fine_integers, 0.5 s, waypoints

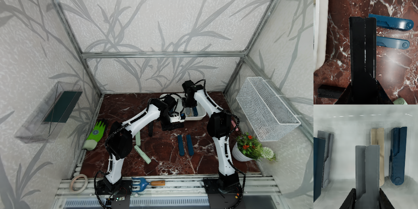R 508 -170 103, 28 -2 -96, -3 -100 1, 30. L 304 -19 147, 3 -32 -95, -99 -15 2, 31. Camera -121 61 882, 64 0 -77, -1 -100 -1
50790,-16983,10304,30943,-449,4399,3025,30434,-1895,14728,22019,-18778,3454,3102

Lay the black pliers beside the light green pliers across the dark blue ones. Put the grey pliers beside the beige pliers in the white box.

51578,-16458,11323,31011,-163,5136,2706,27889,-8193,11431,20773,-20018,3301,2778
